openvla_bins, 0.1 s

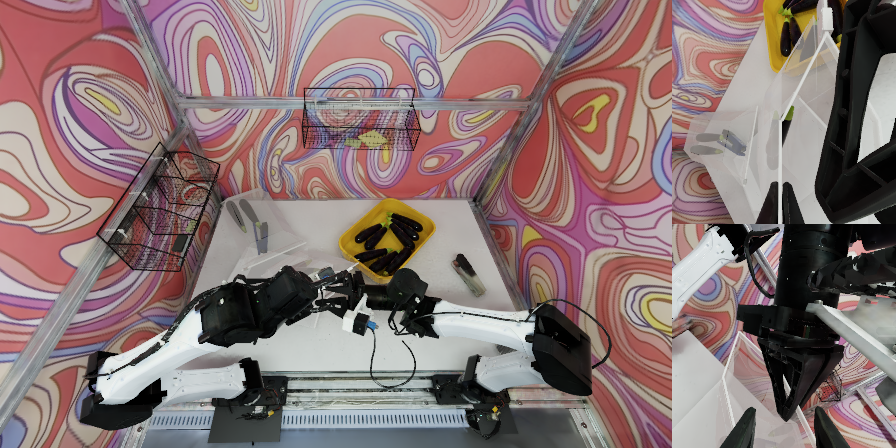R -32 161 628, -99 -7 -9, 10 -95 -30, 41. L -80 144 652, 24 -12 96, 52 86 -2, 1. Camera 892, 0 -64 -77

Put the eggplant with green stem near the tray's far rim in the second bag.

128 128 128 128 129 128 117 128 128 128 128 128 128 0
